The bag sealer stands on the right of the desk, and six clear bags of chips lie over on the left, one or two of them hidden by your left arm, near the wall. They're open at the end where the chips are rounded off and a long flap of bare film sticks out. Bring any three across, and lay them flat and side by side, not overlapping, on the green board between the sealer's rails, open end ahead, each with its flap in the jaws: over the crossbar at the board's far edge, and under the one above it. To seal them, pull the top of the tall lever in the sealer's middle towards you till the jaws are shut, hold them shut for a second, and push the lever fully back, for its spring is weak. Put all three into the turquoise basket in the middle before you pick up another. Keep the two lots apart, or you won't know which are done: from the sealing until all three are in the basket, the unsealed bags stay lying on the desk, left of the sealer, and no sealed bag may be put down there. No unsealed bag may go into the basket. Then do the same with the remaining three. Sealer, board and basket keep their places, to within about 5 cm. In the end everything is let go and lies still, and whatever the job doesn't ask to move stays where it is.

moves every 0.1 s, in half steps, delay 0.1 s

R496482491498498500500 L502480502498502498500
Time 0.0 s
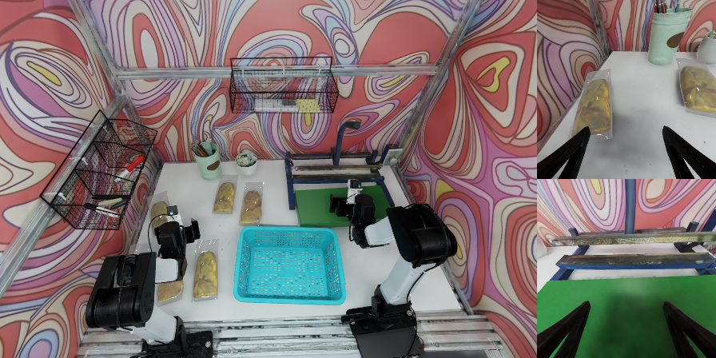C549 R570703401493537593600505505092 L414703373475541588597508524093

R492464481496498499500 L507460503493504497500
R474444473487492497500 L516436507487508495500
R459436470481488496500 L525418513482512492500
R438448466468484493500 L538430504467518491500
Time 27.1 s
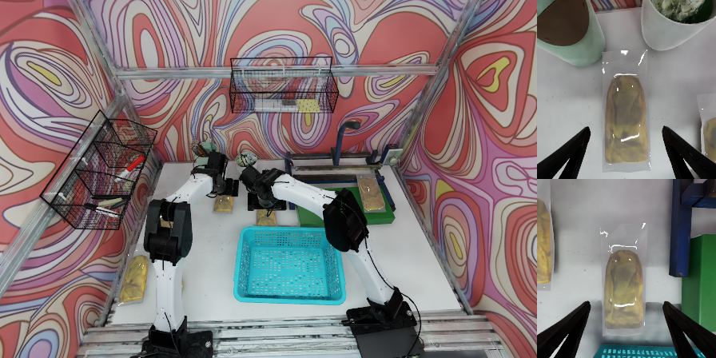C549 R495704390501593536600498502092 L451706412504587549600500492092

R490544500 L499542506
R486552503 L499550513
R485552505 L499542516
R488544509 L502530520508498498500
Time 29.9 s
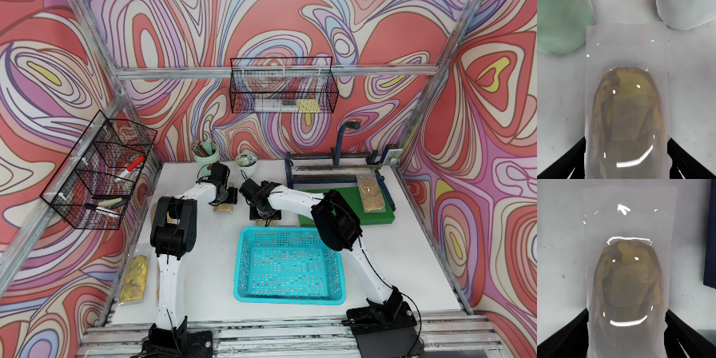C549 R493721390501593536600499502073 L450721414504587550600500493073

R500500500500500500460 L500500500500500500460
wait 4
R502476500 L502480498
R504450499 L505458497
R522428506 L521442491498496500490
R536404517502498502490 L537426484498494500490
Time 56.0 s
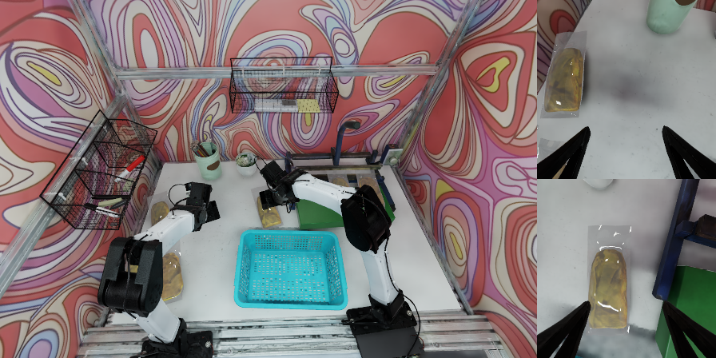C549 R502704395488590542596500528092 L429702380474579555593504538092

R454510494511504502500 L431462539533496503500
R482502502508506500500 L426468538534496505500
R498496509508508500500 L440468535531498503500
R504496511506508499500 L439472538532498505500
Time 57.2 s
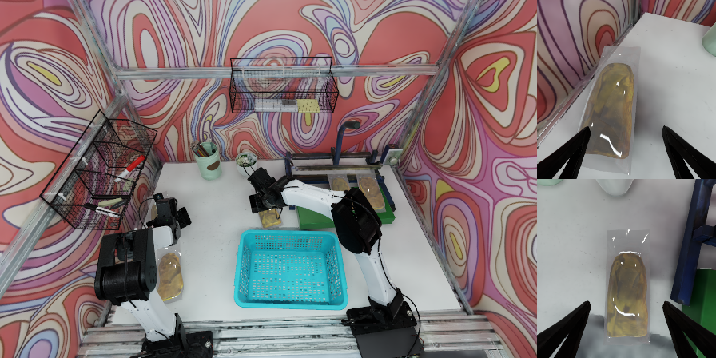C549 R494705394488587547596499527092 L399712381461566564587504550092

R502504498 L469478529524502505500
R502504498 L473476524522502506500
R502504498 L476476523522502506500
R501504496 L478480521519502504500
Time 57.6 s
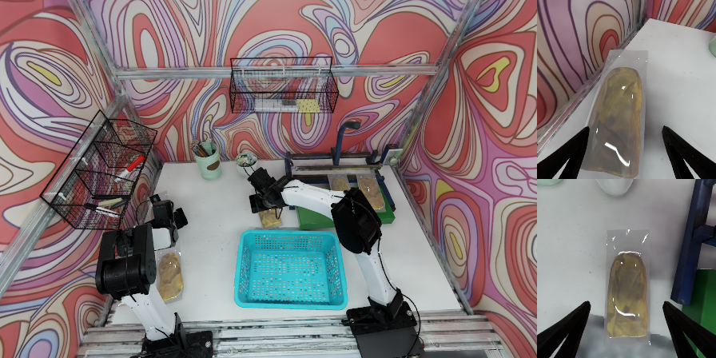C549 R494705394488587547596499527092 L395713382459563566586503551092

R502504498 L478482521517502504500
R502504498 L478482519517502504500
R502504498 L481480518515504505500
R502504498 L485478517515504503500
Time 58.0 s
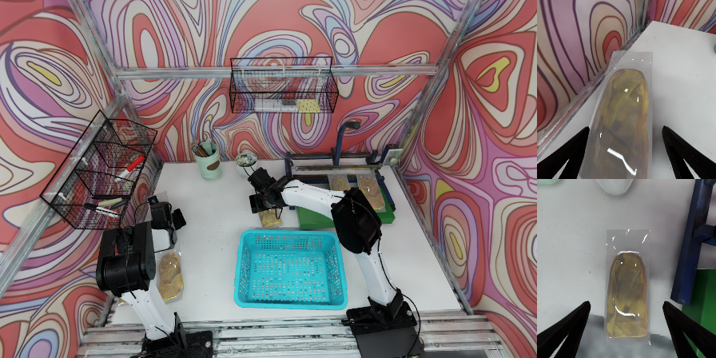C549 R494705394488587547596499527092 L393715382458561567586503551092

L490474521515504503500
L492472520515504503500
L492474518513504503500
L492474518513502503500
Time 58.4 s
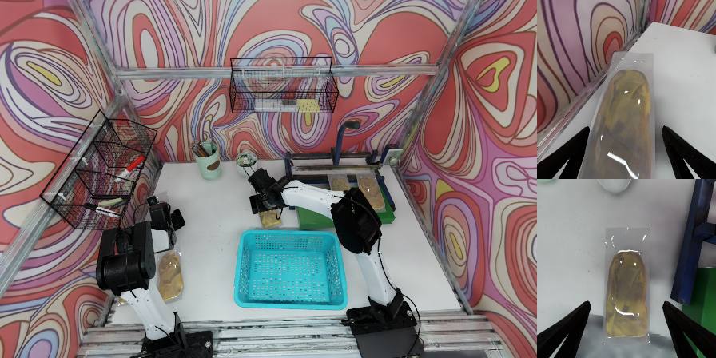C549 R495706394488588547596499527092 L392715383458560568586502551092

L493478514511502502500
L496482511509502502500
L497488507
L499492504
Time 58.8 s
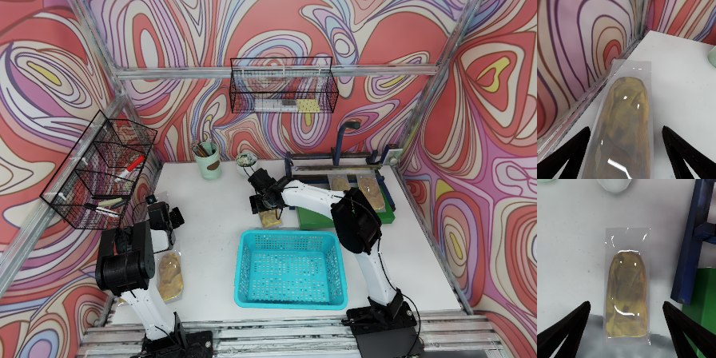C549 R495706394488588547596499527092 L391713385458557571587501550092

hold
hold
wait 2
R498512500
R498524502
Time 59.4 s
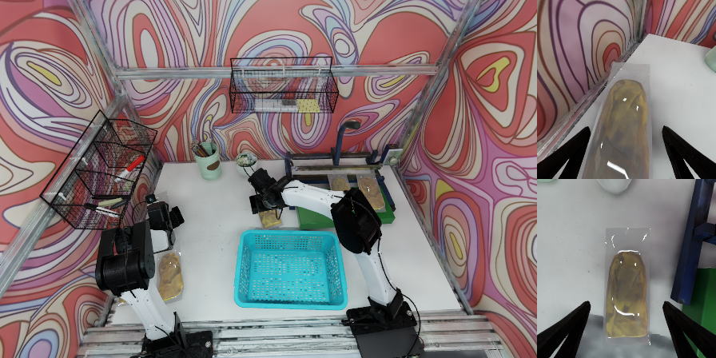C549 R495706394488588547596499527092 L391712385458556572587501550092

R499544504
R499554506500502500500
R497550507
R496538509
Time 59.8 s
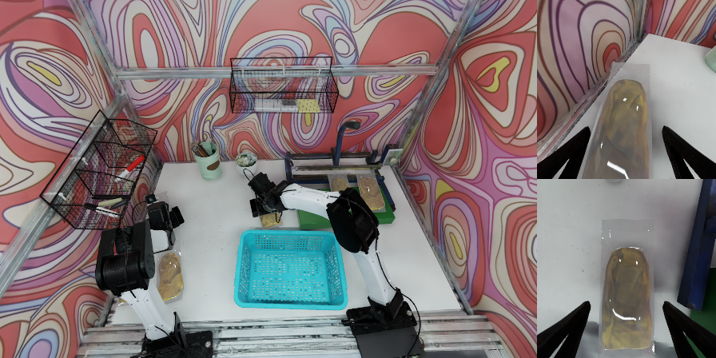C549 R495712393489588546596498527092 L391712385458556572587501550092

R494524511
R494518511
R498518509
R500520508
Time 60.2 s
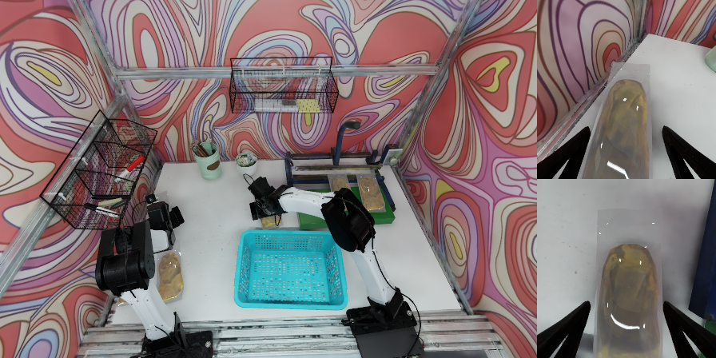C549 R494717394488588547596498527092 L391712385458556572587501550092

R501520506
R502520508
R501516506
R501512506
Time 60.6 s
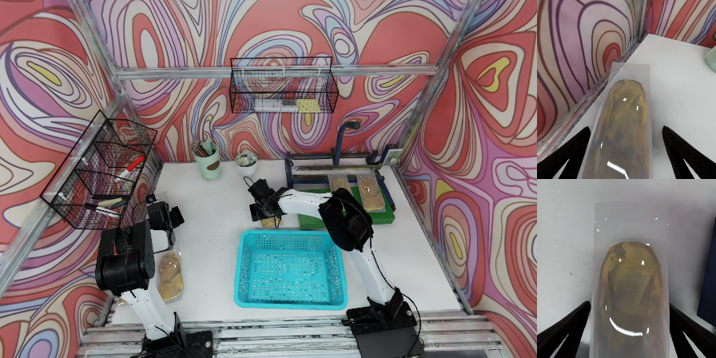C549 R494720394488588547596499527092 L391712385458556572587501550092

R503506505
R503502505
R505502503
R505502503
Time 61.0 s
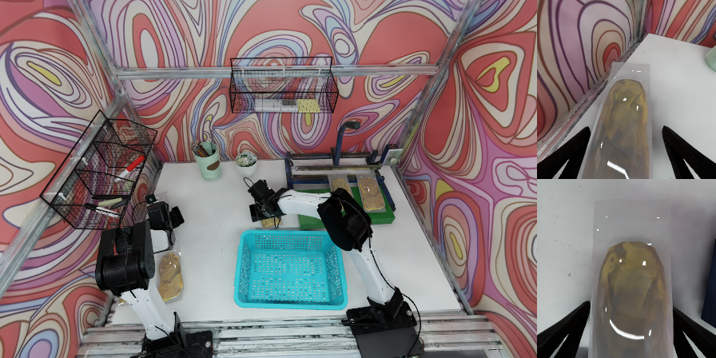C549 R494721395488587547596499527092 L391712385458556572587501550092

R505502503
R503502503
hold
hold
hold
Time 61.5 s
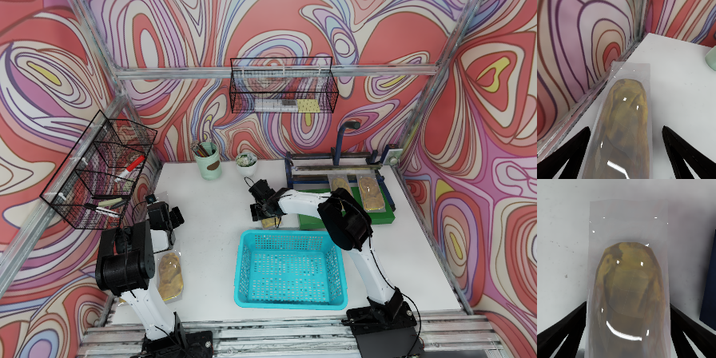C549 R494721395488588547596499527092 L391712385459556572587501550092

hold
hold
R498498500500500500460
R500498500500500500460
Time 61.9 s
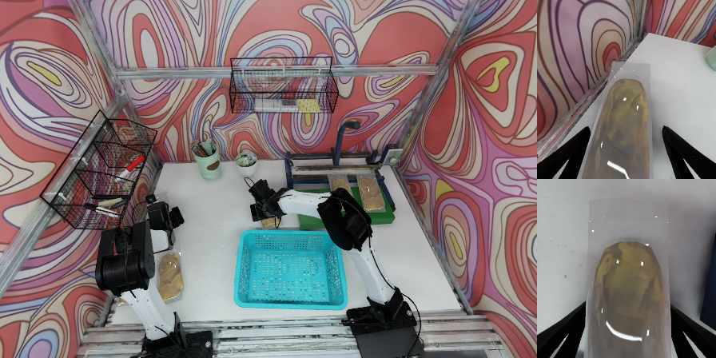C549 R494721395488588547596499527084 L391712385458556572587501550092

R500498500500500500460
R500498498500500500460
R500498498500500500460
R500498500500500500460
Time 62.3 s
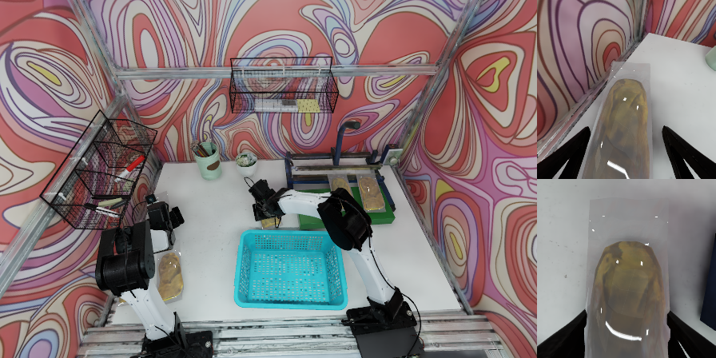C549 R494721395488588547596499527072 L391712385458556572587501550092

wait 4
R502476498
R503454497
R522434495498504500490
R538414496498506500490
R559400500501510504490
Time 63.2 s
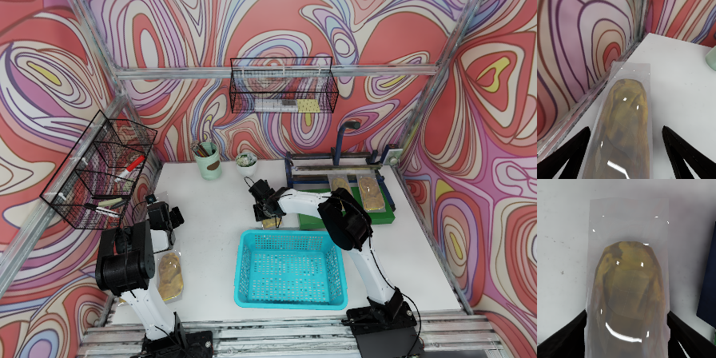C549 R496721394491589544596497526072 L391712385458556572587501550092

R573394505505514505490
R570408503505514505490
R574426500505512505490
R575438498505512503490
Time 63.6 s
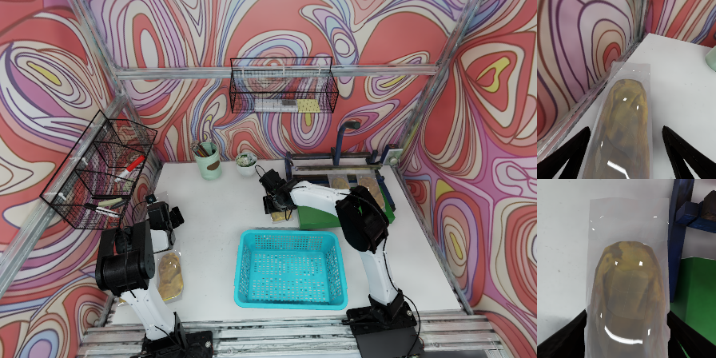C549 R506710395493589545598498520072 L391712385458556572587501550092

R575442496507510503490
R577440504511510504490
R579444507513510505490
R572450509515506505490
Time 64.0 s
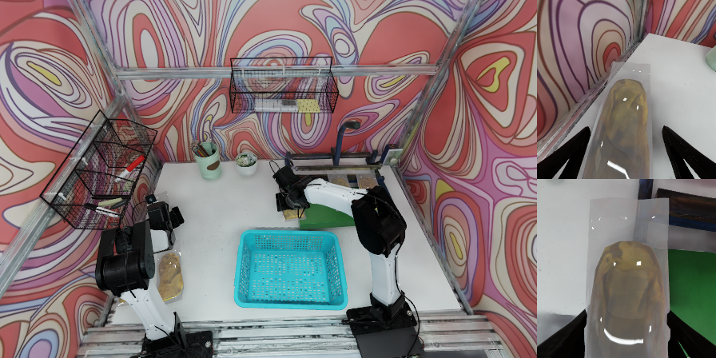C549 R519706394497590544599497512072 L391712385458556572587501550092

R573456515517506504490
R571458515520506506490
R559460516520504506490
R555464525520502506490
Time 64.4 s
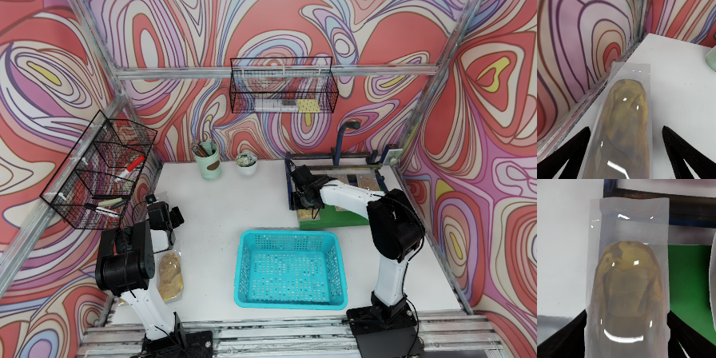C549 R533705394500589546600497506072 L391712385458556572587501550092

R549468537520502506490
R534478554515500505490
R520484563513498505490
R500484555513496503490
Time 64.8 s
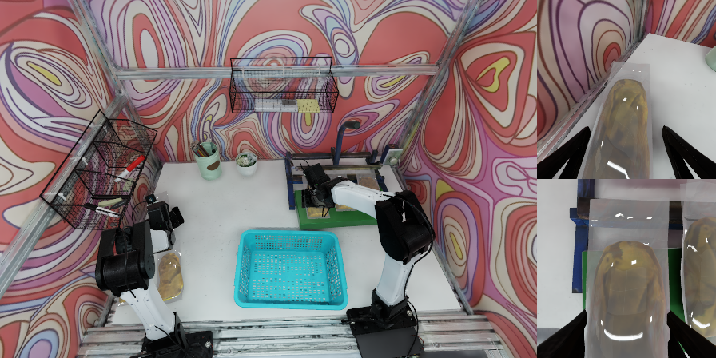C549 R542705397502587549600497501072 L391712385458556572587501550092

R487488556509494504490
R487486552507494505490
R489482554507494505490
R494484546507496503490
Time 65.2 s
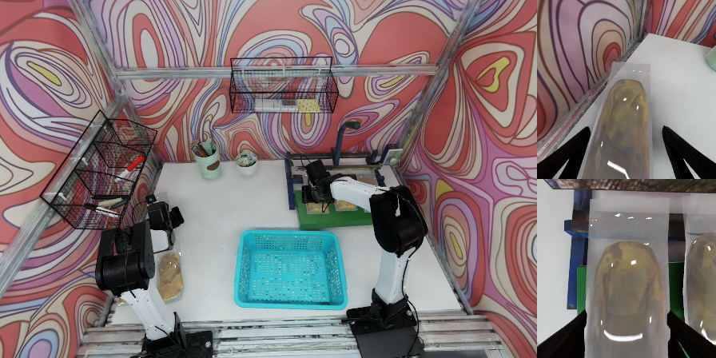C549 R542707404501587549600498502072 L391712385458556572587501550092

R493486536506496501490
R492492522502496502490
R494494511
R495496505500496500490
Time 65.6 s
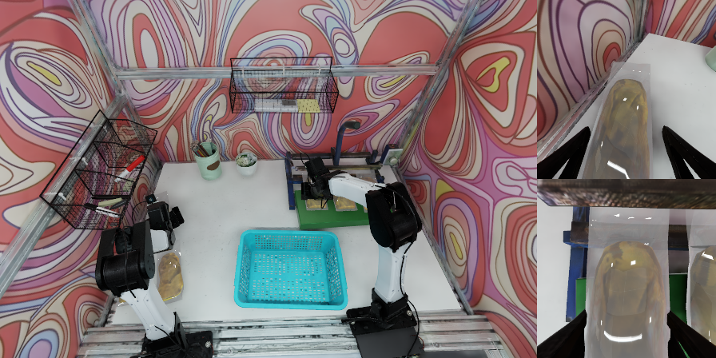C549 R542708407500587549600499502072 L391712385458556572587501550092

R497496503500496500490
R497496503
R495494505
R495490507
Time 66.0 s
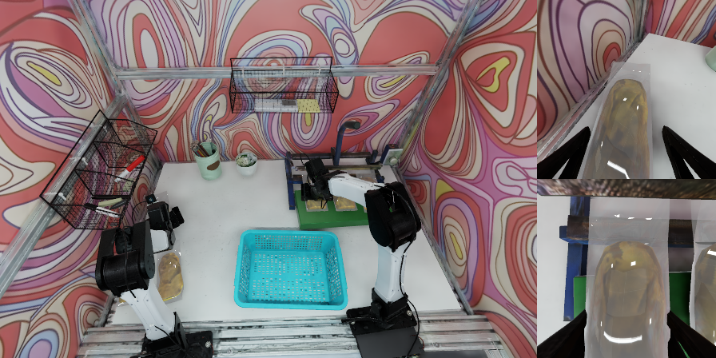C549 R542709407500588547600498502072 L391712385458556572587501550092

R495490507
R495490507
R495490507
R495490507
R495490507
R497490507
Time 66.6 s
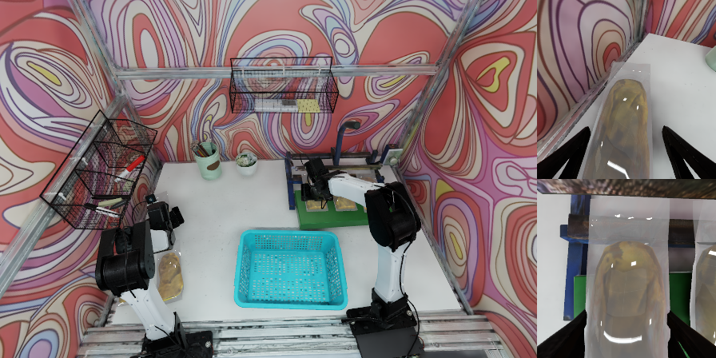C549 R542709407500588547600498503072 L391712385458556572587501550092

R497490507
R497494505
R499494504
R498496502
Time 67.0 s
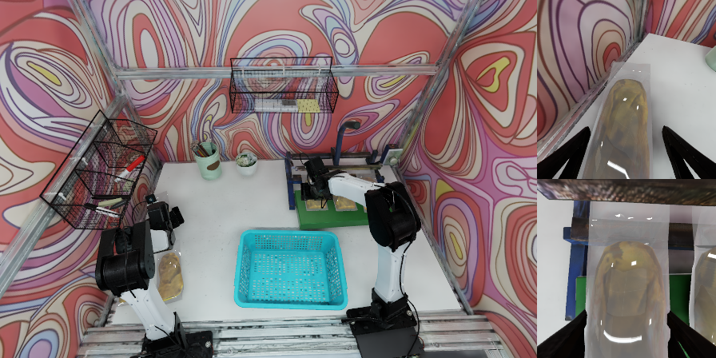C549 R542708407500588548600498504072 L391712385458556572587501550092

R498496502
R498496502
hold
R500496502
hold
R500498500500500502521
R500498500500500502521
R500498500500500500518
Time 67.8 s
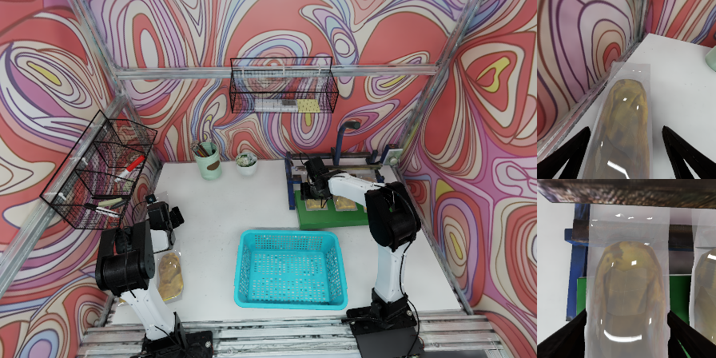C549 R541708408499588548600499504082 L391712385458556572587501550092

hold
R503500497
R503502495
R503480493
R504458489
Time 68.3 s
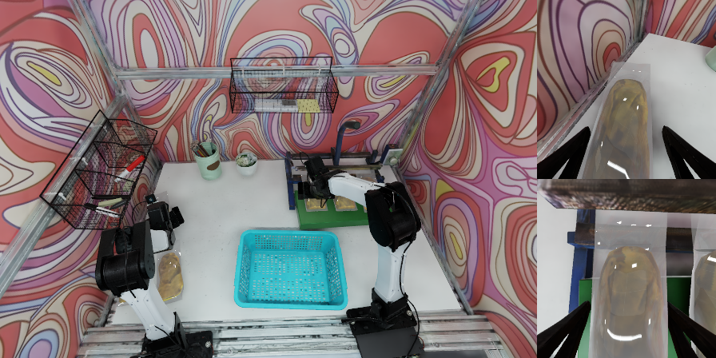C549 R541708408499587549600499504092 L391712385458556572587501550092

R506424489500500500500
R509396486504502499500
R523378491510502500500
R538376494516502499500
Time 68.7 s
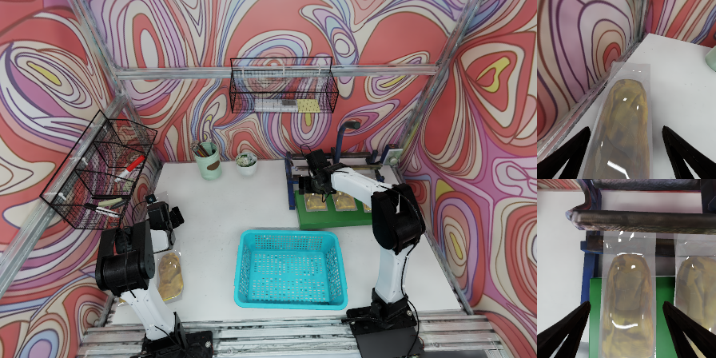C549 R541697408498586551600500504092 L391712385458556572587501550092

R557382500524502497500
R569386506530502496500
R570384510536502494500
R567384514540500494500
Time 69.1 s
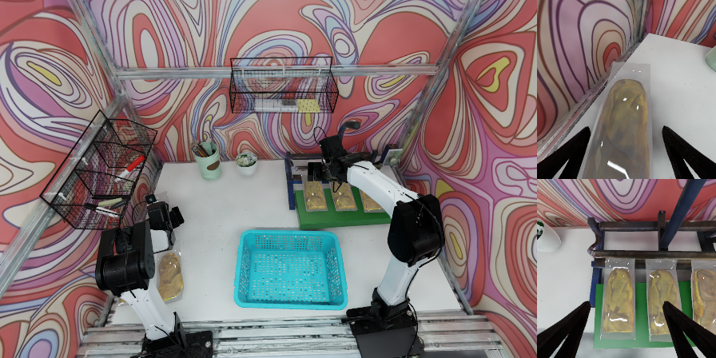C549 R549677409497578562600502502092 L391712385458556572587501550092

R564386513541500493500
R564390513542500495500
R562388511544500495500
R558384512546500496500
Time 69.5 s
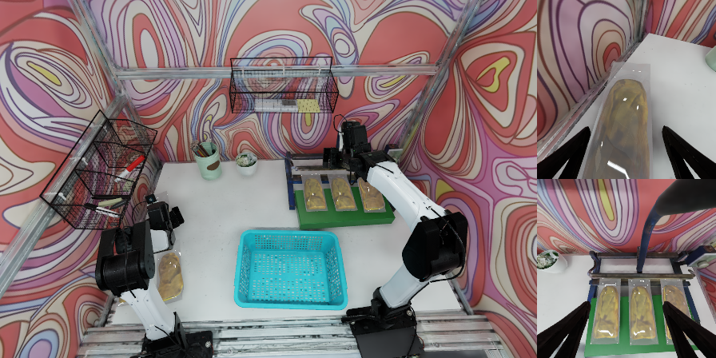C549 R560657411499563578600500501092 L391712385458556572587501550092

R548392516544498497500
R543400521542496497500
R529434541534496497500
R513462552524496499500
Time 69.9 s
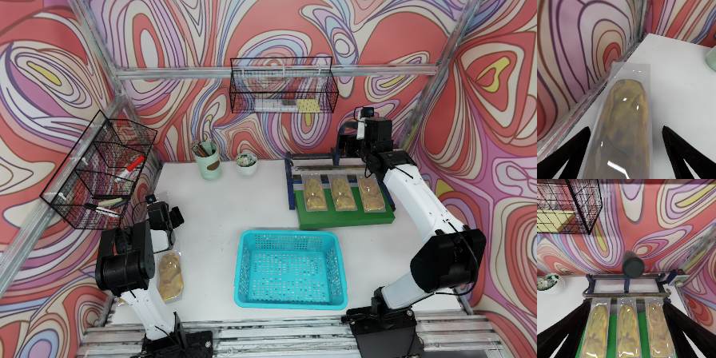C549 R570639414502543590600499498092 L391712385458556572587501550092

R501480551518494500500
R493496553510494500500
R494502548506496501500
R495500544506496501500
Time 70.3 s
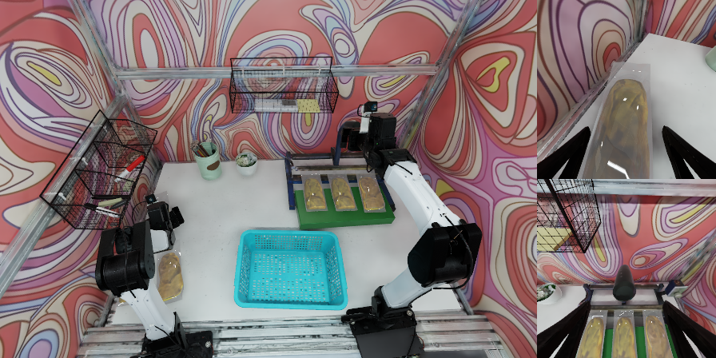C549 R571638420501539592600499499092 L391712385458556572587501550092

R496500538506498501500
R497502531
R497502531
R497502531
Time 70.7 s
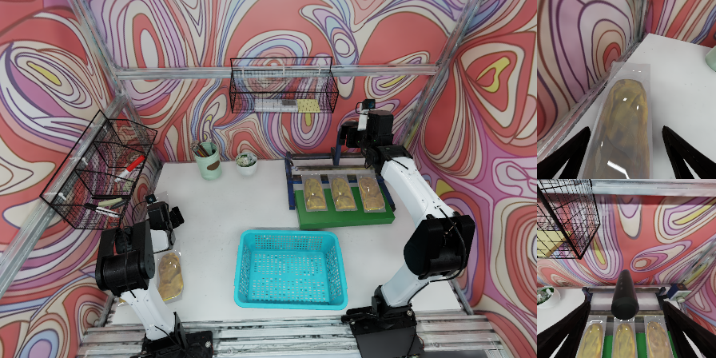C549 R571638424501538593600499500092 L391712385458556572587501550092

R497504531
R498504527
R498504521
R498500517
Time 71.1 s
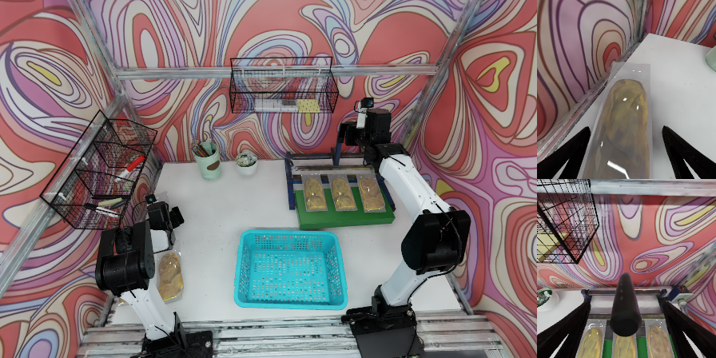C549 R571639426501538593600499500092 L391712385458556572587501550092

R497500515
R497500513
R497502513
R498502511
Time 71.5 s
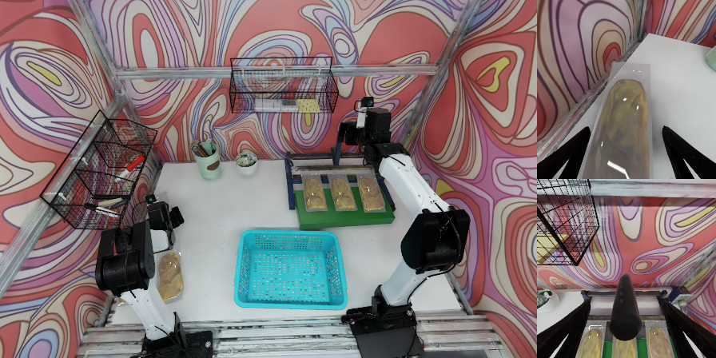C549 R571639427501537593600499500092 L391712385458556572587501550092

R498500509
R499498504
R500496500
hold
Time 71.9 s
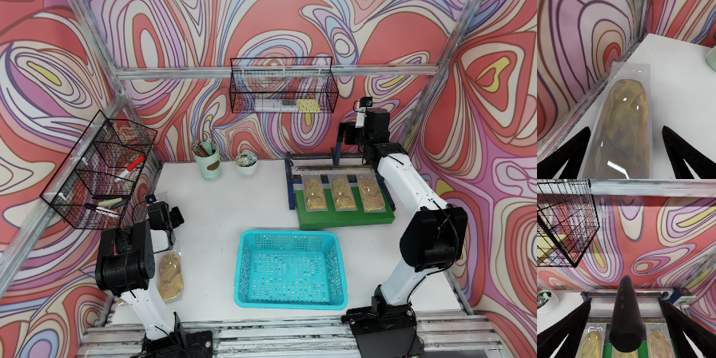C549 R570639428500536593600499500092 L391712385458556572587501550092

hold
hold
hold
R500500498500500498460
R500500498500500498460
